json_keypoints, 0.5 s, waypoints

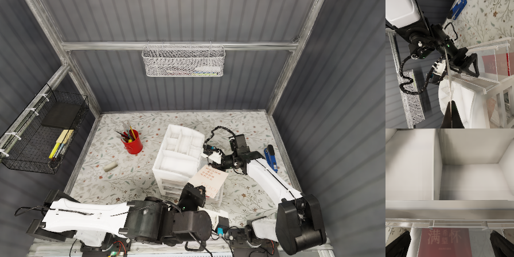R 257 -111 165, 15 83 -54, 98 -21 -5, 96. L 93 -87 322, 73 -49 -48, -39 28 -88, 0. Camera -118 -56 886, 63 -1 -77, -2 -100 -1
{"right": {"points": [238.5, -210.1, 230.2, 199.8, -98.7, 168.0, 313.3, -122.9, 162.6]}, "left": {"points": [5.5, -28.2, 379.6, 89.3, -83.7, 313.2, 97.3, -89.4, 331.2]}}

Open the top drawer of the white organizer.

{"right": {"points": [248.3, -194.5, 232.4, 211.1, -84.1, 167.4, 325.0, -108.6, 165.0]}, "left": {"points": [5.6, -28.2, 379.7, 89.4, -83.7, 313.5, 97.2, -89.3, 331.0]}}
